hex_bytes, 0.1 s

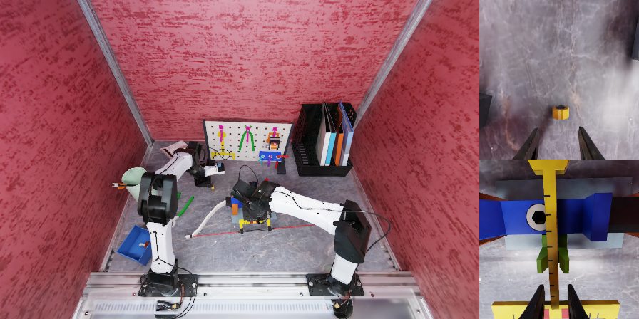R 72 772 339, -2 98 18, 100 0 10, 22. L -135 823 530, 37 93 9, 23 1 -97, 41. Camera 879, 1 77 63, 100 -2 0

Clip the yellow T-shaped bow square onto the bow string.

7FB8097CD800800800C3C7FF80D858800800800937
